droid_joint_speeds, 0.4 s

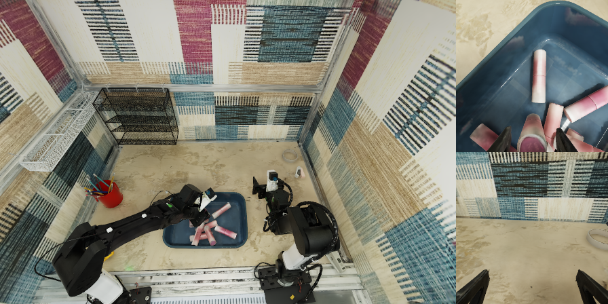R joints -1 88 14 69 -2 2, 376 -305 131, 99 2 -12, 2 -100 -4, 94. L joints -48 94 60 -22 6 10, 263 -15 95, 29 -49 -82, -87 -50 0, 47. Camera -116 -48 911, 65 -10 -75, -14 -99 2

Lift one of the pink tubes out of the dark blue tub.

[0.00, 0.00, 0.00, 0.00, 0.00, 0.00, 0.00, 0.00, 0.00, 0.01, 0.00, -0.01, 0.00, 0.56]
